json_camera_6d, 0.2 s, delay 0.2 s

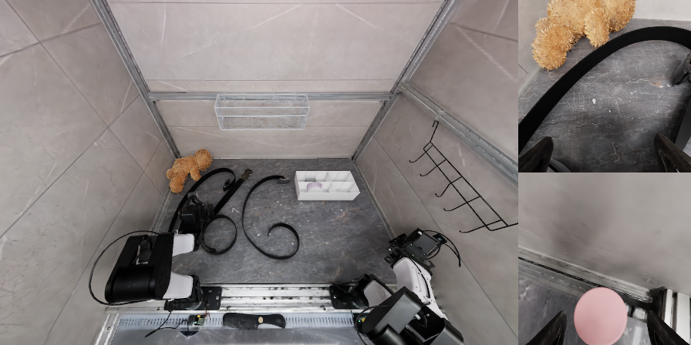R 604 315 665, 73 24 64, 33 70 -63, 75. L -295 170 819, -24 -30 92, 97 -16 20, 94. Camera 798, 0 -65 -76
{"right": {"position": [0.604, 0.315, 0.665], "rotation": [0.603, -0.669, -0.434, 0.326, 0.704, -0.631], "gripper": 0.075}, "left": {"position": [-0.295, 0.170, 0.819], "rotation": [-0.084, -0.941, -0.329, 0.967, -0.157, 0.201], "gripper": 0.094}}

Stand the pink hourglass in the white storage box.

{"right": {"position": [0.615, 0.307, 0.673], "rotation": [0.597, -0.670, -0.441, 0.346, 0.711, -0.612], "gripper": 0.076}, "left": {"position": [-0.295, 0.170, 0.819], "rotation": [-0.084, -0.940, -0.329, 0.967, -0.157, 0.202], "gripper": 0.094}}
